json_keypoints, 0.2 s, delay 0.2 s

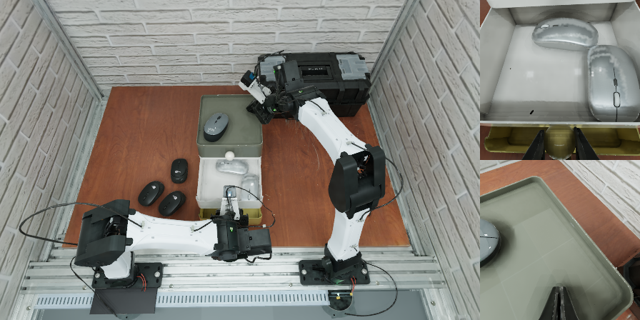R 455 -71 222, 43 62 -65, 84 -55 3, 0. L 160 0 114, 78 3 -62, 0 -100 -5, 29. Camera -141 -39 908, 51 1 -86, -1 -100 -2
{"right": {"points": [403.9, -145.4, 300.9, 447.0, -65.3, 222.1, 463.7, -76.2, 222.7]}, "left": {"points": [66.3, -3.4, 188.1, 160.5, -24.0, 112.6, 160.3, 24.7, 114.8]}}

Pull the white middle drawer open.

{"right": {"points": [401.3, -140.5, 291.5, 439.4, -59.5, 210.9, 456.4, -70.1, 210.7]}, "left": {"points": [49.4, -3.9, 195.5, 136.0, -24.8, 112.3, 136.0, 18.7, 112.7]}}
